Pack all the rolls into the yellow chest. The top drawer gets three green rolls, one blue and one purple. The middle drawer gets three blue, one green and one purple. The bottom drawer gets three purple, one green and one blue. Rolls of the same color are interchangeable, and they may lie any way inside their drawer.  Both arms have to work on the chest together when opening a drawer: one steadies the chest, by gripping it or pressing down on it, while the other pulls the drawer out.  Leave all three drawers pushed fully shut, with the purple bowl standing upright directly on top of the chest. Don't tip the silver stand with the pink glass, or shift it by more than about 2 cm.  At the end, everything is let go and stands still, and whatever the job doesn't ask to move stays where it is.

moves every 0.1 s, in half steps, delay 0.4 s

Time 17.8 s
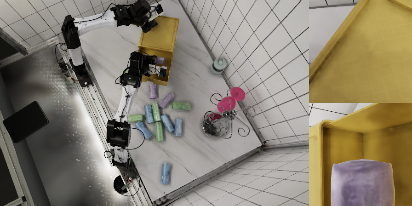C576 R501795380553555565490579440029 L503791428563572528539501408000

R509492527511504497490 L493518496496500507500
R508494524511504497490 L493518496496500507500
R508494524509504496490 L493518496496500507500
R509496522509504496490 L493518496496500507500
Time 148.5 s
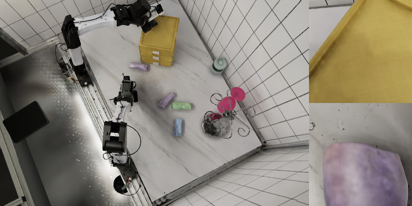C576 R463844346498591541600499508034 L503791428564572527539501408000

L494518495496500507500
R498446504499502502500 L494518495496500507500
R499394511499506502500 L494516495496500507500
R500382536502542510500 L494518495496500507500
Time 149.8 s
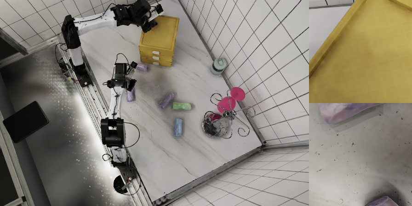C576 R462825362509592538583514446060 L503791428564572527539501408000

R517504547515620514500 L494518495496500507500
R523538539508600511500 L494516495496500507500
R526556511497566505500 L494518495496500507500
R523552498496538500500 L494518495496500507500
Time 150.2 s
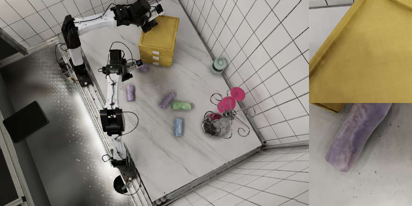C576 R462819378523591535522530407061 L503791428564572527539501408000

R520526483495520497500 L494518495496500507500
R515500488498510495500 L494518495496500507500
R512486495501506494500 L494516495496500507500
R511484497501504494500 L494518495496500507500
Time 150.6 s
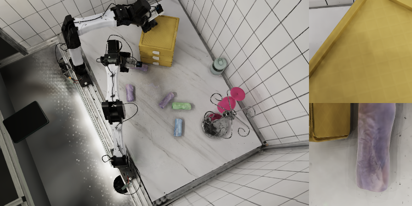C576 R463827385529591529484534407061 L503791428564572527539501408000

R511484497503502495500 L494518495496500507500
R508484497 L494516495496500507500
R508486497 L494518495496500507500
R505484498 L494518495496500507500
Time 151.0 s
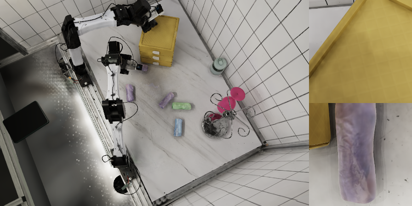C576 R463829384530592527481533407061 L503791428564572527539501408000

R503484499 L494518495496500507500
R501486498 L494516495496500507500
R500486500 L494518495496500507500
R500486500 L494518495496500507500
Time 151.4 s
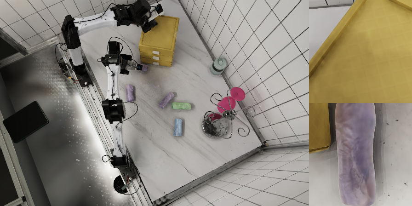C576 R464829384532591526481533408061 L503791428564572527539501408000

R499490502 L494518495496500507500
R499496502 L494518495496500507500
L494518495496500507500
L494518495496500507500
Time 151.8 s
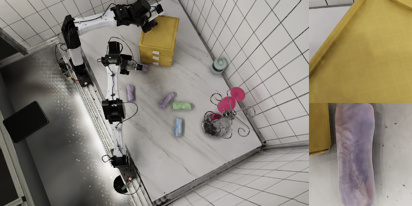C576 R464828383532591526481533408061 L503791428564572527539501408000

L494518495496500507500
L494518495496500507500
L494516495496500507500
L494518495496500507500
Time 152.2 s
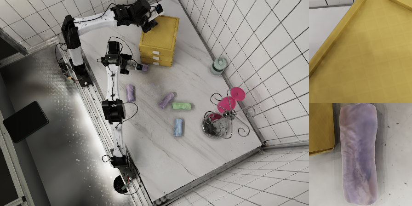C576 R464827383532591527481534408061 L503791428564572527539501408000

L494518495496500507500
R508530511 L494518495496500507500
R517556520499498502500 L494518495496500507500
R525578526 L494518495496500507500
R533602528495496502500 L494518495496500507500
R533624528493496501500 L494518495496500507500
R520612517490496502500 L494518495496500507500
R510600512490496502500 L494518495496500507500
R505584512492496503500 L494518495496500507500
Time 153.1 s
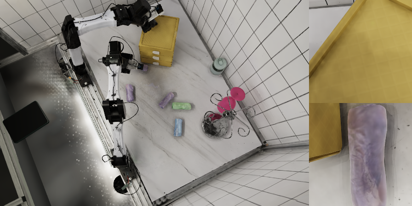C576 R467828386533590530481537409061 L503791428564572527539501408000

R503576508494496504500 L494518495496500507500
R503574504494496504500 L494516495496500507500
R502568501494496504500 L494518495496500507500
R501568498494496504500 L494518495496500507500
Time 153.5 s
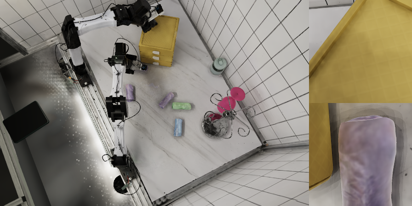C576 R470839389533590528481536409061 L503791428564572527539501408000

R502560496494496504460 L494518495496500507500
R501558494492498503460 L494518495496500507500
R501554494492498503471 L494518495496500507500
R501548494492498503485 L494518495496500507500
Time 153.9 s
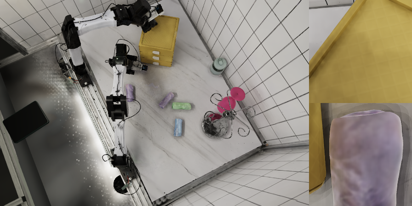C576 R471844390533590529481537409061 L503791428564572527539501408000

R502548492492498503485 L494518495496500507500
R502548492492498503485 L494518495496500507500
R498506481489498503490 L494518495496500507500
R495466470489498503490 L494518495496500507500
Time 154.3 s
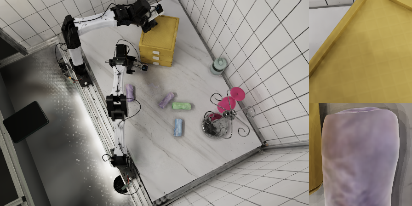C576 R471845391533589530482537409030 L503791428564572527539501408000

R492426462492498503490 L494518495496500507500
R489386456492500503490 L494518495496500507500
R490388463 L494516495496500507500
R492392485 L494518495496500507500
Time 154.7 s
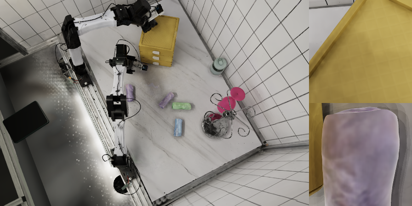C576 R471845391533589531482538409030 L503791428564572527539501408000

R494410495509500500490 L494518495496500507500
R494426499509500500490 L494518495496500507500
R493434501511500501490 L494518495496500507500
R493434505511500501490 L494518495496500507500
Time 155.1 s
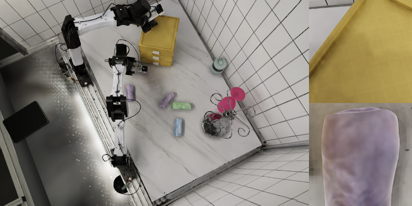C576 R470841385532592523482530406030 L503791428564572527539501408000

R495438506513500502490 L494518495496500507500
R497452505509500500490 L494518495496500507500
R499476502 L494518495496500507500
L494516495496500507500
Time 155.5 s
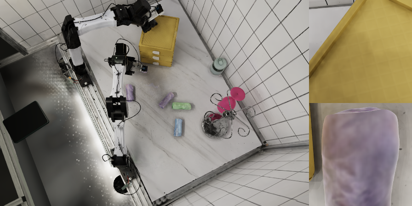C576 R470837384532592523482530406030 L503791428564572527539501408000

R500514500 L494516495496500507500
R500516500 L494518495496500507500
R500514500 L494518495496500507500
R500516500 L494518495496500507500
